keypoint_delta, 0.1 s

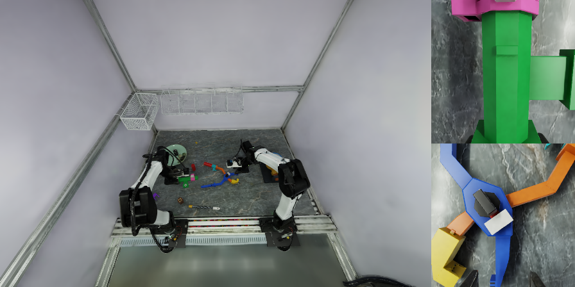R 123 823 419, -50 86 -6, -12 0 99, 37. L -252 804 345, 26 96 4, 15 0 -99, 39. Camera 889, -1 78 62, 100 1 0

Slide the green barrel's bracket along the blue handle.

R501503499500499502502500493 L500500500494500538506500461
